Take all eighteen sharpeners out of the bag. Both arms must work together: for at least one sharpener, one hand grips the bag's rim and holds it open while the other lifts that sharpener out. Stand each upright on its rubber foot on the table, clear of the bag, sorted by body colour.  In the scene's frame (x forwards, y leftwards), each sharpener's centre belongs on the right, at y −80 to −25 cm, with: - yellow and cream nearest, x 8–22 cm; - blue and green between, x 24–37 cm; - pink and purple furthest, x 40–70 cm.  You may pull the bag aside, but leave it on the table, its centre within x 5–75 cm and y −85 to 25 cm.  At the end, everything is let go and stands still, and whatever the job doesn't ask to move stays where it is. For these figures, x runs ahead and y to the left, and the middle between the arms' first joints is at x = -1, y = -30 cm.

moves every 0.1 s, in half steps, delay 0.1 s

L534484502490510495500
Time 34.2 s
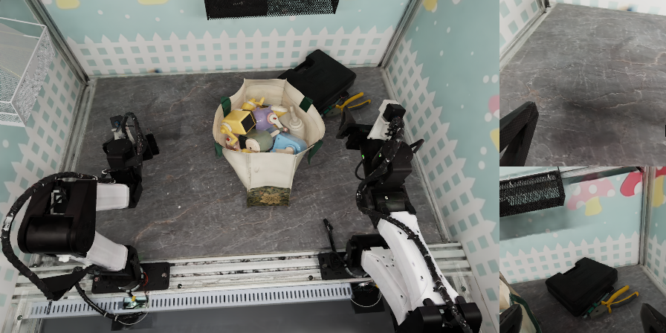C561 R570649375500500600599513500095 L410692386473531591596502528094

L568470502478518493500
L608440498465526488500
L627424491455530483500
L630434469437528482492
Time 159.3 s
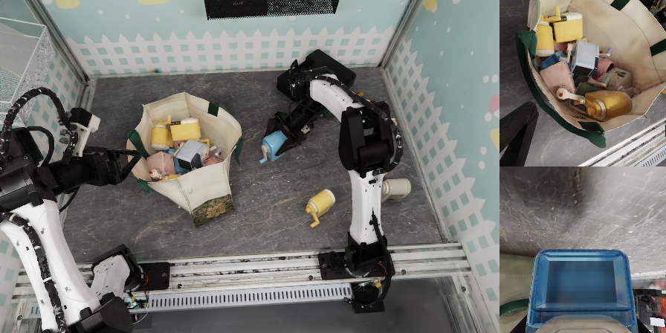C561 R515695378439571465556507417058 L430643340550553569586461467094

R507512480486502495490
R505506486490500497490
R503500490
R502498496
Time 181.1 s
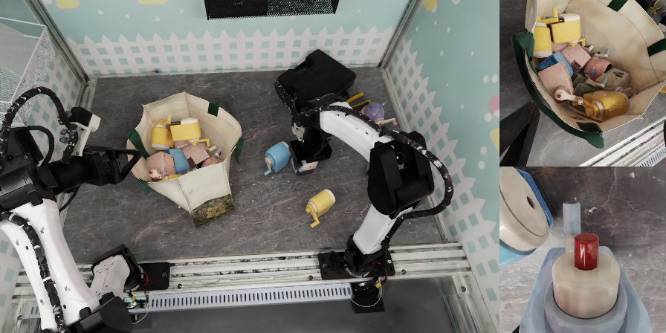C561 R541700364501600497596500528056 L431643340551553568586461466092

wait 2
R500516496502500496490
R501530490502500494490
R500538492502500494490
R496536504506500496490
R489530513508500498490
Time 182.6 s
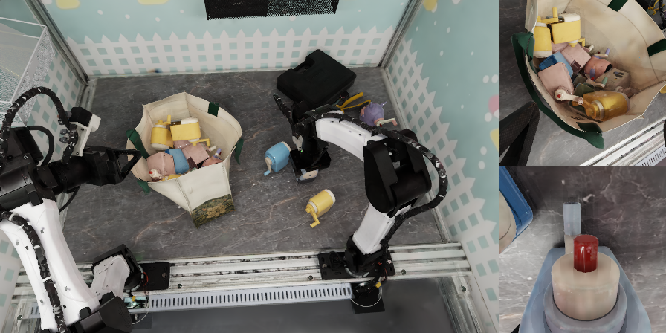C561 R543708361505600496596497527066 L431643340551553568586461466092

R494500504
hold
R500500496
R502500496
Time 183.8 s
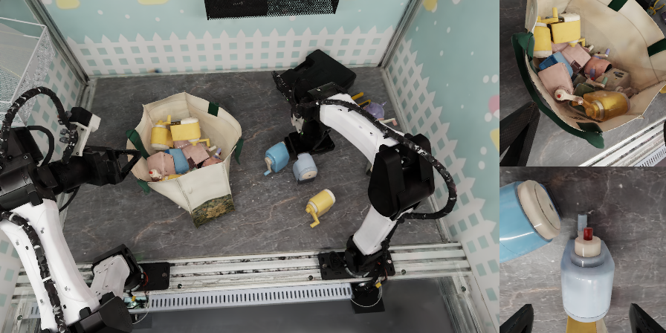C561 R540691364503600499596497528076 L431643340551553568586461466092

R507482490
R504482496
R502482500
R500484502
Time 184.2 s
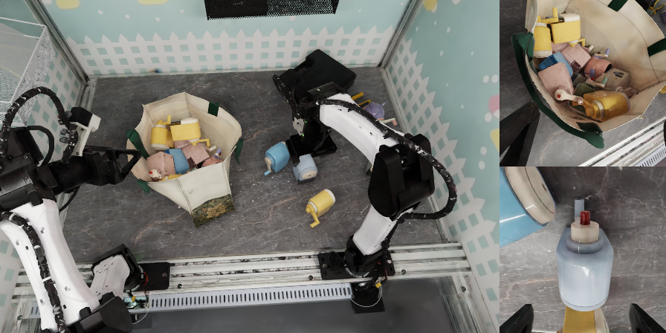C561 R541691362505600496596496528076 L431643340551553568586461466092

R500488504
R500492502
R498496502
hold
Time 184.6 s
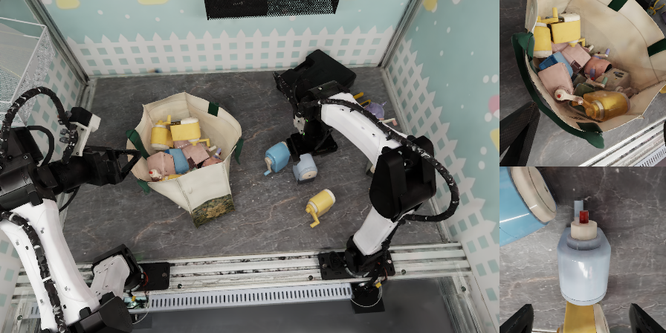C561 R541689362505600497596496527076 L431643340551553568586461466092

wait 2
R483462511506506502494
R469422520514512505494
R444400535523522511489
R430406534525530511493
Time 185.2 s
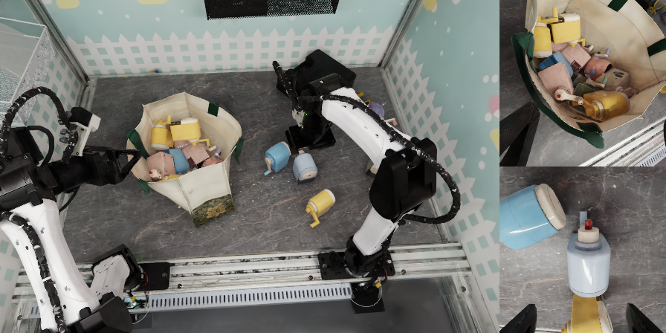C561 R537680366501600505597498524069 L431643340551553568586461466092

R416424533525534513489
R404438539527536514493
R391454544529536516489
R383462548533536518493
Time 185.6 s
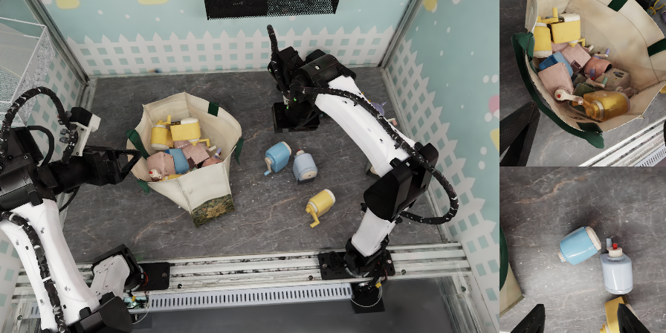C561 R522663370493597524599504512056 L431643340551553568586461466092

R373466547535534520490
R365466549539534524493
R358476540537536526500
R354486530535538526500
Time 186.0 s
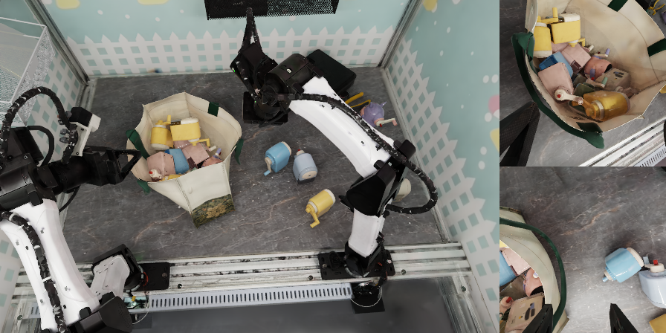C561 R502654374486590541599514503045 L431643340551553568586461466092

R357518514529542524500
R362544500523546519500
R395586488514552507500
R419614481508556496500
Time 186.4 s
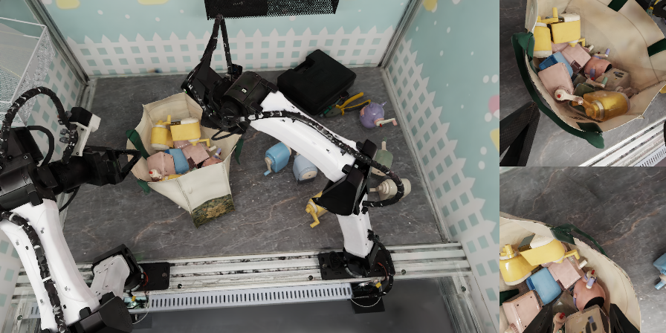C561 R478655371484582554596525491044 L431643340551553568586461466092

R469636478501556482500
R505642476498554470500
R529618484498546468500
R537592488500538470500
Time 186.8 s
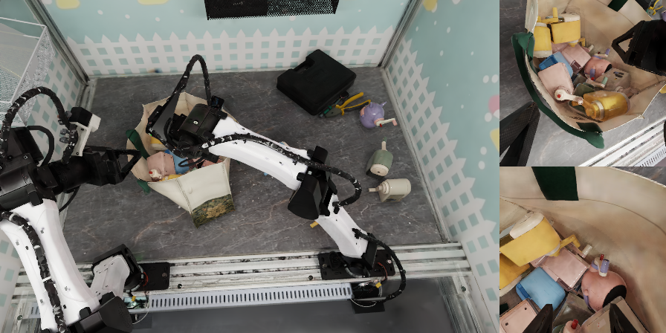C561 R470671366499583555594520472044 L431643340551553568586461466092

R534558498503526478500
R524536501505516484500
R514524505505508488500
R510526505503504488500
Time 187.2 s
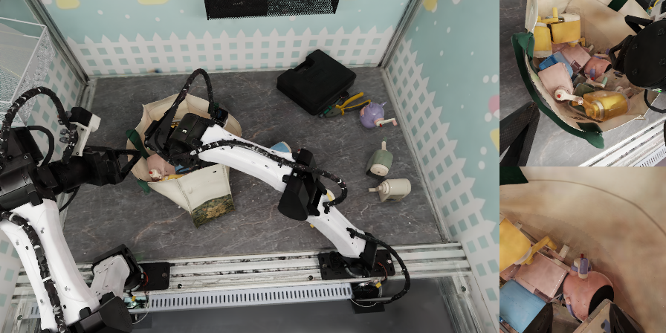C561 R473680364514583553590513457044 L431643340551553568586461466092

R508526504503502488500
R506526504503500488500
R506526504501500488500
R504526502499500490500
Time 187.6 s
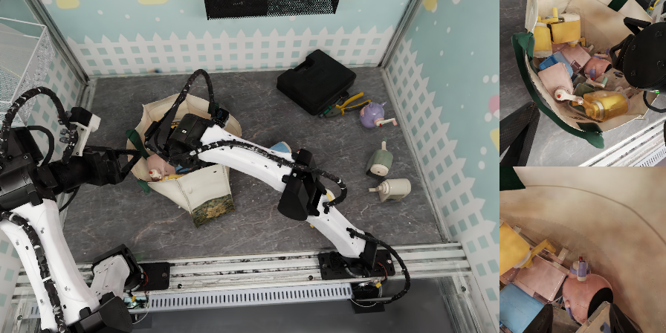C561 R474680365515582555589512456044 L431643340551553568586461466092

R504520500498500492500
R502508500
hold
R502496500
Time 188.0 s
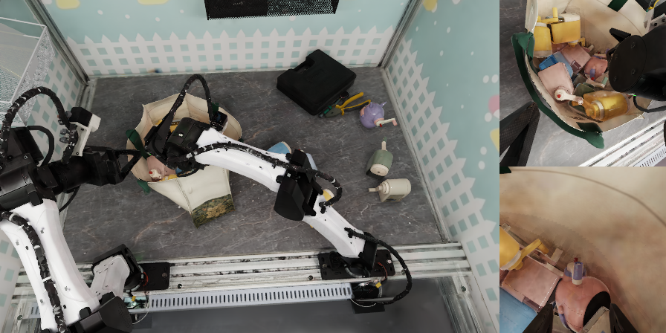C561 R474684365519582554590508456044 L431643340551553568586461466092

R502496500
R500496500
R500494500
R500494500
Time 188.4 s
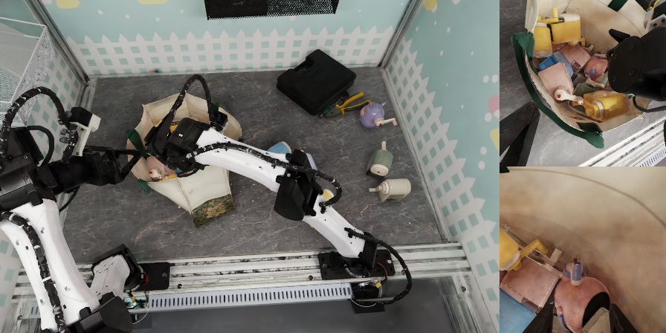C561 R474684365520582554590507456044 L431643340551553568586461466092

R500494500
R498494500
R500494500
R501500510507504510490
R501504518513510521490
R504518534515512523492
R495518550516510529500
R495522558513508525500
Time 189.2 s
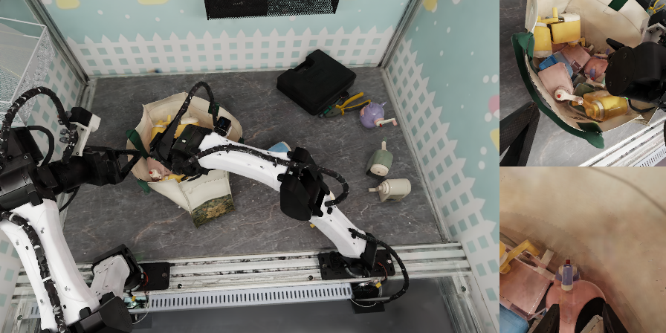C561 R476688365519581556589511455033 L431643340551553568586461466092

R503532562509508515500
R509540559504506506500
R512538545
R509532525
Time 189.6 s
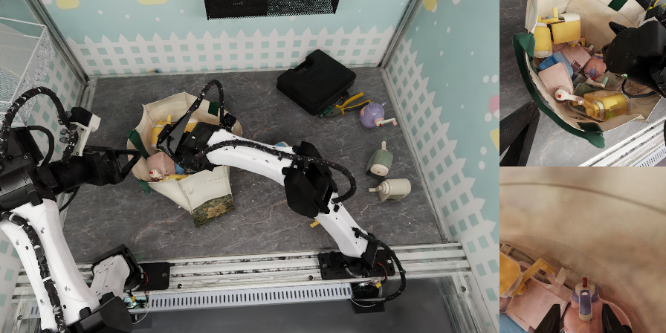C561 R475690372513580559585522452032 L431643340551553568586461466092

R507526514
R508520508498500496467
R510520507498500496467
R510520507498500496487
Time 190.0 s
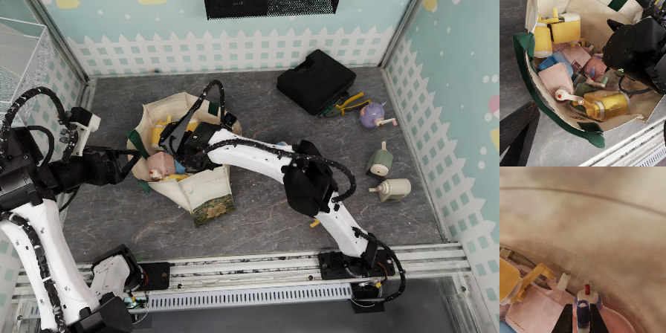C561 R475692374512579560585523453011 L431643340551553568586461466092

R510520507498500496491
R510520507496502496491
R510518507496502496491
R510518507
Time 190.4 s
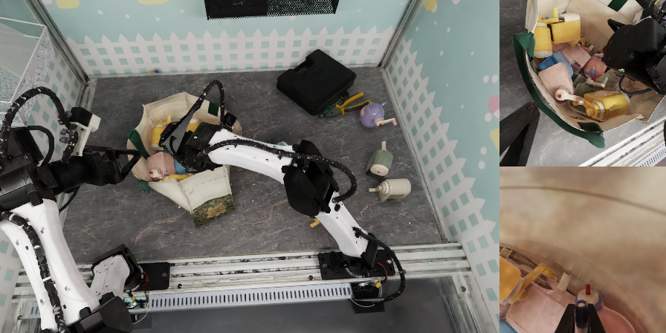C561 R475692374512579560586523454009 L431643340551553568586461466092

R510518507
R508518504
R508518504
R508516504
R508516504
R508516504
R508516504
R508516504
R508516504
R508516504
R508516504
R508516504
R508516504498502496515
R508516504498502496515
R508516504498502496513
R508506496
R507502490
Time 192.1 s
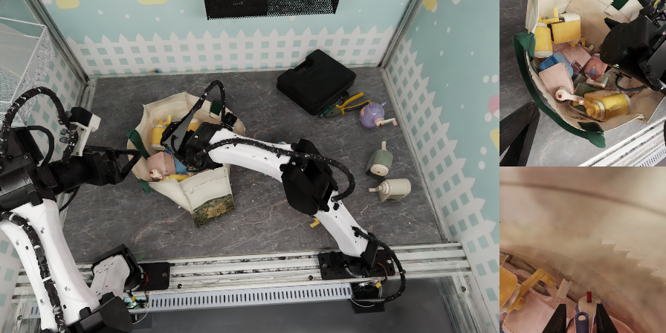C561 R475694376512579560585523453023 L431643340551553568586461466092

R507502490
R508508496
R510514505
R508514502
R508514502
R508514500496500498476
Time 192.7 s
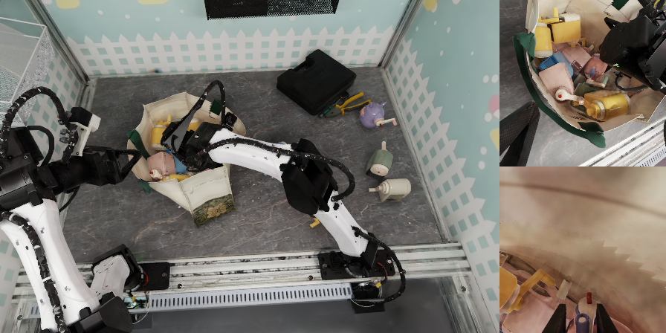C561 R475694376512579560585523453023 L431643340551553568586461466092

R508512500496500498476
R508512500496502498491
R508512500496502498490
R508512500496502498490
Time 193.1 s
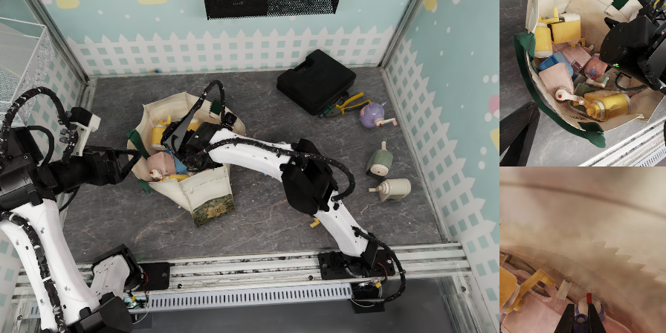C561 R475694376512579560586522454010 L431643340551553568586461466092

R508512500
R508512500
R508512500
R508512500
R508512500
R508512500
R508512500
R508512500
R508512500
R508512500
R508512500
R508512500
R508512500
R504488500
R502464500
R500430504500504506490
R498398508503506514490
R496354506512506529490
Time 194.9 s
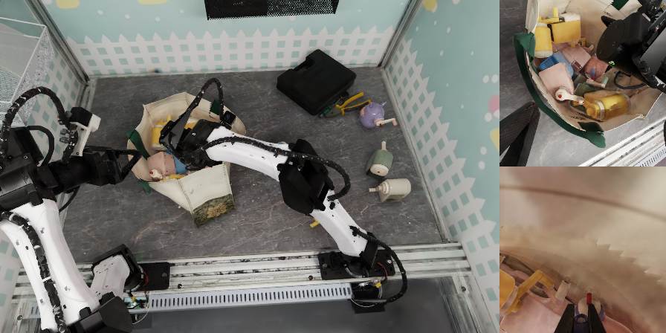C561 R476693377515580558586519452010 L431643340551553568586461466092

R488318503520508545491
R486292495527510560491
R485260487532512572491
R491238479533510582491
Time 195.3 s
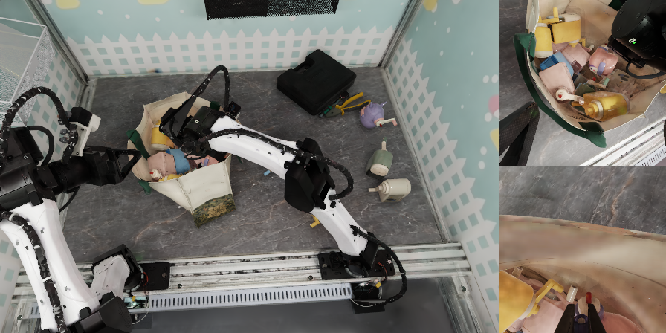C561 R477682378513580559581526447010 L431643340551553568586461466092

R499240476533510586491
R503272478529510582491
R503302480526510578491
R493352486521506561491
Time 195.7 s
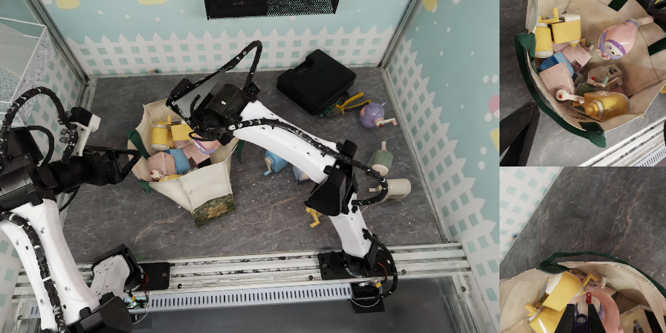C561 R481655376497575567567551446010 L431643340551553568586461466092

R484384491517502549491
R478402495518498541491
R476406495518498539491
R478406495518496539491
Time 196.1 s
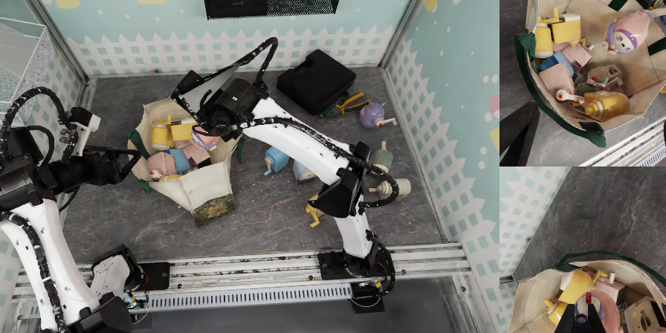C561 R483650375494573568561556445010 L431643340551553568586461466092

R478406495518496539491
R480410495516496535491
R484428497514498529491
R484456501509500519491
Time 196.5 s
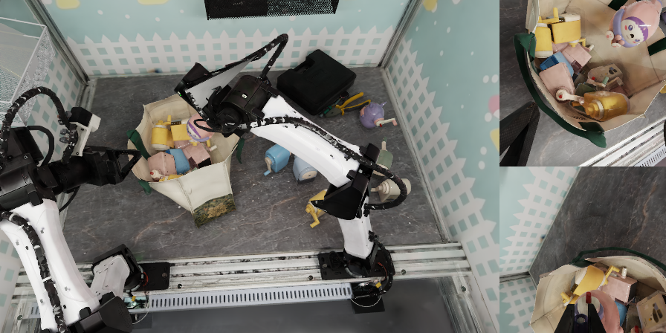C561 R482642375486569571555565447010 L431643340551553568586461466092

R484480503505500510491
R486496501
R488506501
R494512502
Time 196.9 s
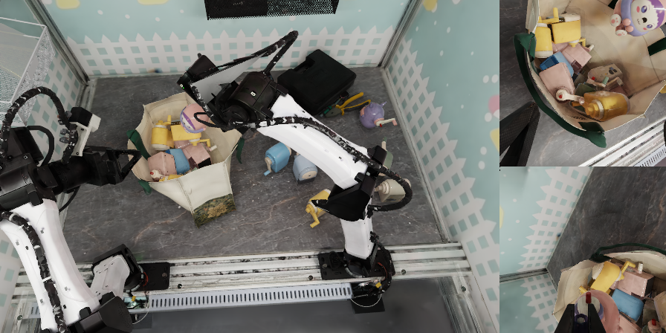C561 R481637375481565573550571450010 L431643340551553568586461466092

R496512502
R496512504
R496512502
R498512502
R500508502
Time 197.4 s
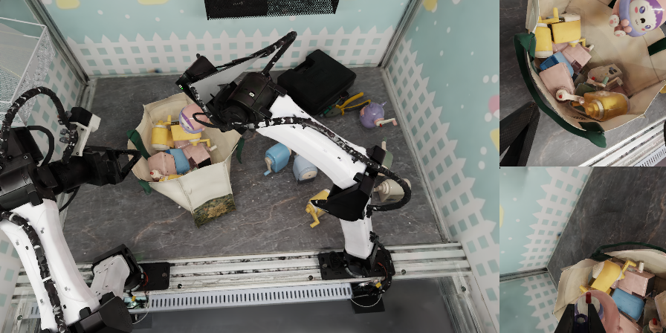C561 R480637375481565573550570450010 L431643340551553568586461466092

R500504500
hold
hold
hold
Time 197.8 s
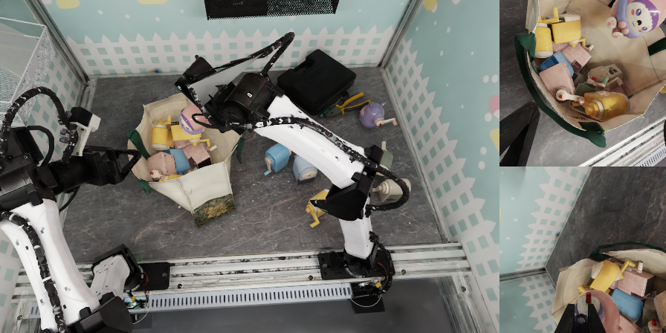C561 R480638375482566573551570450010 L431643340551553568586461466092

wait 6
R536474528500506508491
R569450554499512518491
R602442580499514518491
R625442595497514516491
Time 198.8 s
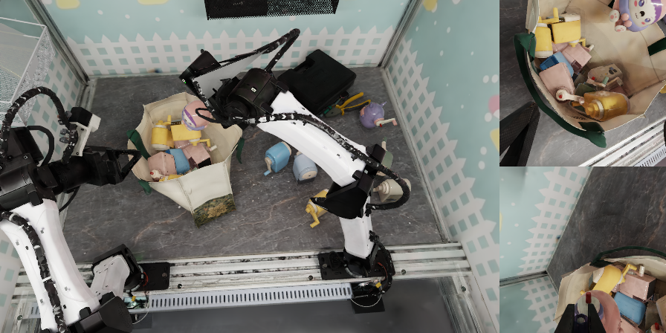C561 R484637380483566573547570447010 L431643340551553568586461466092

R629460587496506504491
R620476579494498496491
R614506570489490485491
R608526568485484481491
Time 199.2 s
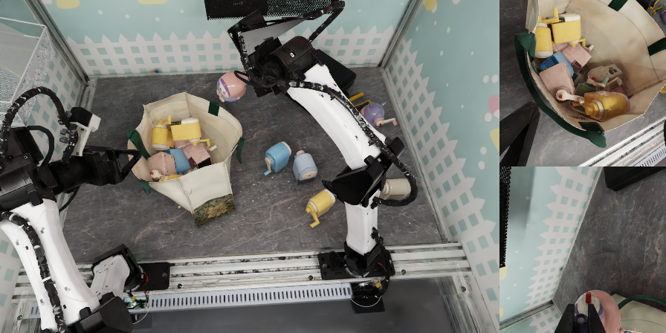C561 R506634398492568573540569440010 L431643340551553568586461466092

R604548566481482477491
R602568566475478473491
R599592562470476470491
R597610558466474470491
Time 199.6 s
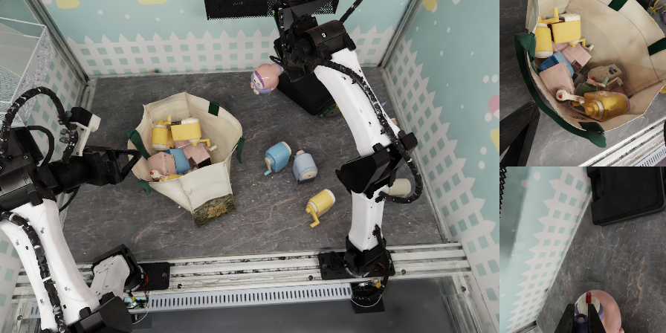C561 R527639410499574567548559435010 L431643340551553568586461466092

R600614546463472474491
R602610538463470476491
R604610530463468482491
R607614524461468484491
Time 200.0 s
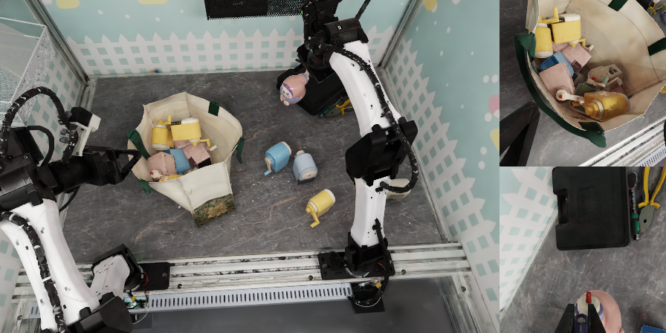C561 R546655419507584554559540430010 L431643340551553568586461466092

R608618510459466490491
R608618504460464494491
R609614490460462500491
R611610484462460506491
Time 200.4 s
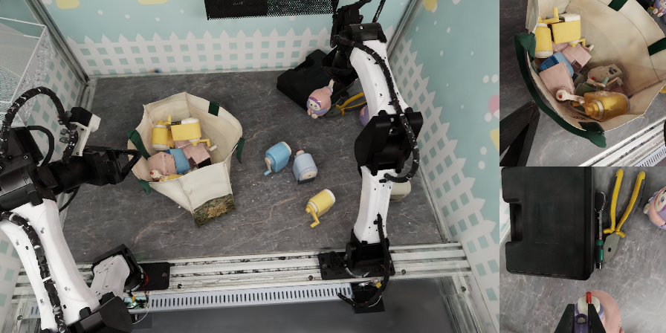C561 R564669423509591541567525430010 L431643340551553568586461466092

R599584482473456515491
R587564479483454523491
R541538484500458530491
R500524496514462533491
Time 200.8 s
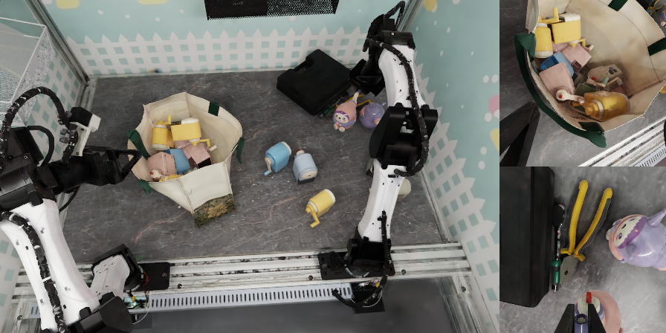C561 R587682421502596529576517438010 L431643340551553568586461466092

R470526498517470527491
R458506506521478521491
R467474510523484513491
R475458513522488509491
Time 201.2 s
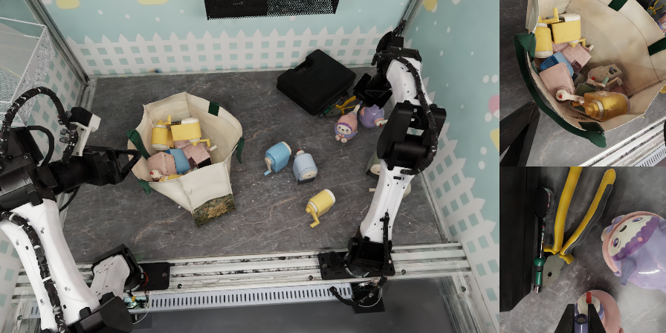C561 R588693419490596527579524444010 L431643340551553568586461466092

R480458507516490509491
R480464501512492509491
R480468495509492511491
R480468495510492509491
